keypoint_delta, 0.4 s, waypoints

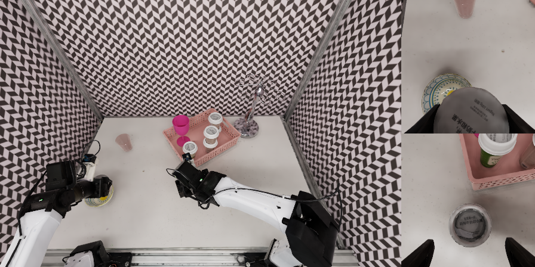R -43 675 311, -22 82 52, 92 0 39, 84. L -394 645 290, -1 81 59, 100 1 0, 67. Camera 793, -1 77 64, 100 1 0

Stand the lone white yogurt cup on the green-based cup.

R505497495501497507502495505 L476509503498501498507503497
